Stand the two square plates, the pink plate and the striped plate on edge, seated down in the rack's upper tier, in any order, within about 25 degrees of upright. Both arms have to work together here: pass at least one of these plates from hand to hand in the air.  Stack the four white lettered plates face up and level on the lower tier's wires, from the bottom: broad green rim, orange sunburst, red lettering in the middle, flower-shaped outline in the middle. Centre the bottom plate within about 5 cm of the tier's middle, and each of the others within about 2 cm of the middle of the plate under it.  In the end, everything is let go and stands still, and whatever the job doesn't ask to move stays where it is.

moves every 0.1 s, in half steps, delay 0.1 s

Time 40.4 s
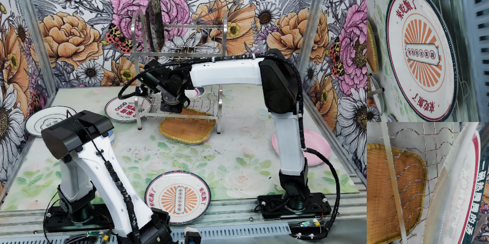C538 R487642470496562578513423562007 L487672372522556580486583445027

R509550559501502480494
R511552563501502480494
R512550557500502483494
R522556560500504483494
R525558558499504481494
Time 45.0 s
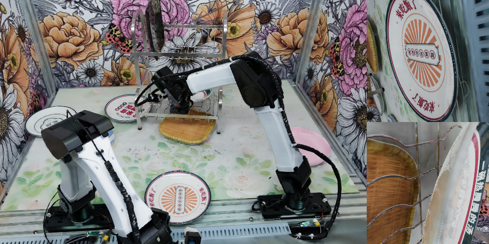C538 R495663495507563578507422562007 L487672372522556579486583445027

R498520511504504502494 L511566512
R497530514504504502494 L512576518
R500540510 L516564530499502498500
R503552508 L522548536
R506552505498504497514 L525528536
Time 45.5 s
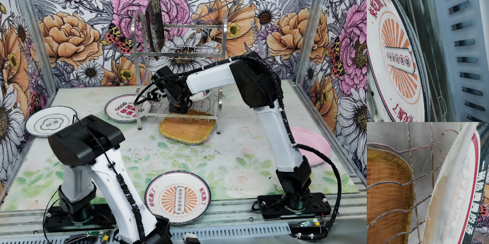C538 R494663496506561579509421560007 L486683375521557579485582445027

R508546504497504495507 L528518537501504494500
R505538504498502497513 L525510536
R504538502498502497506 L521504537502502496500
R506534491495502496505 L516502523499500496472
R506530481494502495500 L514502510495500493472
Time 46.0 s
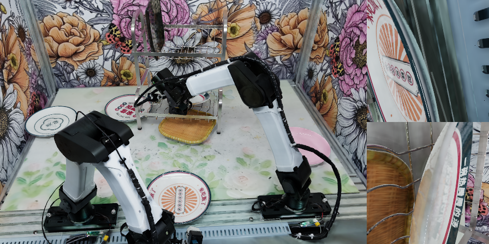C538 R494664497507559580511420559021 L488687384521556581484583447009

R507524471493500493500 L513500501495500493491
R507518464493500493500 L509502496494500495494
R507510457492500491500 L509502496491498494494
R504498449493498493500 L509502496491498494494
R502480440492498496500 L506490498492498496494
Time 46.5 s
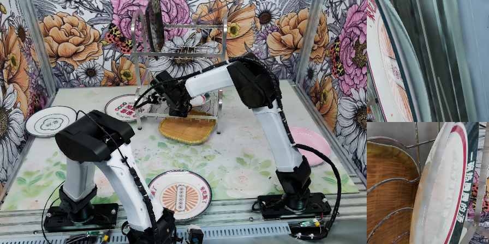C538 R494665494509560579510420559021 L489686385522554581483584448007

R502464433 L502478499
R501460438 L498468497497498499494
R500468447497498499500 L496460498
R504488463 L496454501
R506502477494498495500 L497450502505500504494
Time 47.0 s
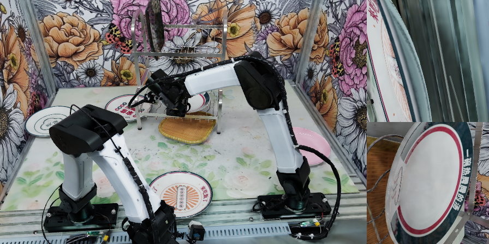C538 R493658486508559580511420558021 L489684384522558578486581444006

R508508483492498496500 L501450504508502502494
R506508484492498496500 L500452507508502502494
R506508484492498496500 L498458508511502502494
R504508485493496497500 L502458506510502500494
R503506486493496497500 L503456505510502500494
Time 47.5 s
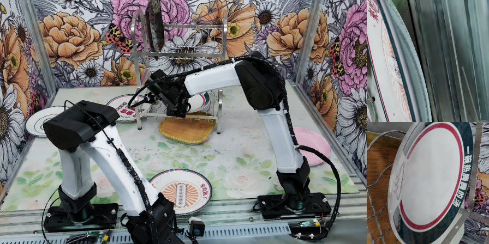C538 R493658485509560580510420559021 L489679384521560577486580442006

R499504488 L505456504508502497494
R498506489 L505460504508502497494
R497508492 L505466507509502499494
R498508494 L502470506510502500494
R499506498 L502472506510502500494
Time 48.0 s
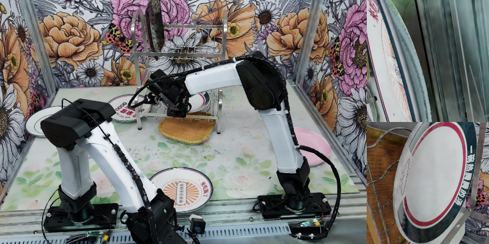C538 R494658484509561579509421561021 L489677383521560577486580441006

R499504498 L503474508510502500494
L505474507509502499494
L505476507509502499494
L503480508509502499494
L502484506508502497494
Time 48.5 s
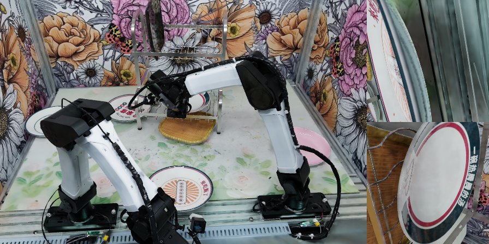C538 R493659483508562578509422561021 L489675383521559578485580442006

L503490505505502497494
L502494503
hold
hold
hold
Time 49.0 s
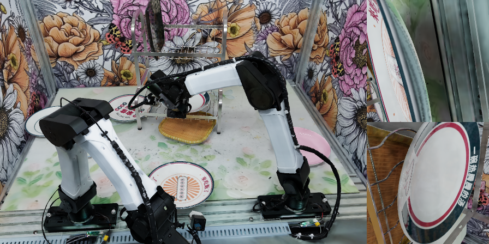C538 R493659483508562578509422561021 L490673384522557579486582445006

L499504498
L499504498
L499504498
L500504500
L500504500
L499504498
L499504498
hold
L498504501
hold
L498504501
R520502491498506501500 L496502501
R539504478495512503500 L496502501
